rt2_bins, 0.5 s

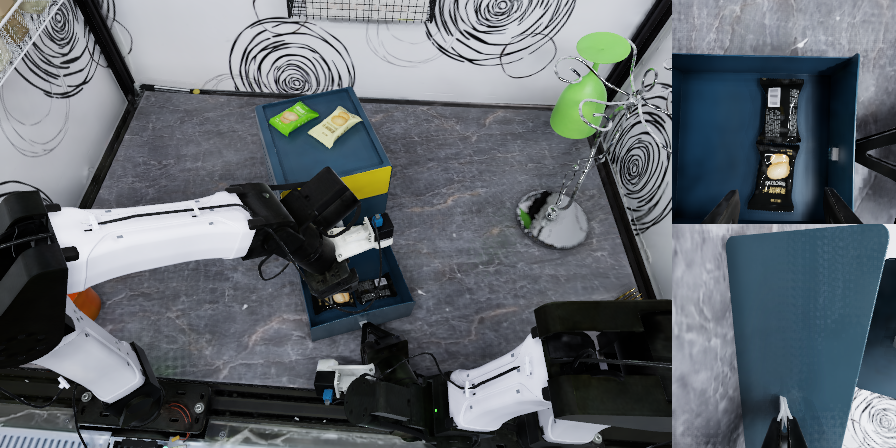R 140 -46 46, 83 35 -44, 41 16 90, 4. L 208 1 116, 15 -42 -89, -93 -37 2, 53. Camera -117 -7 763, 54 4 -84, 7 -100 0

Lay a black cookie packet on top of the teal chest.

0 128 128 128 128 128 128 255 128 132 116 133 132 127 106
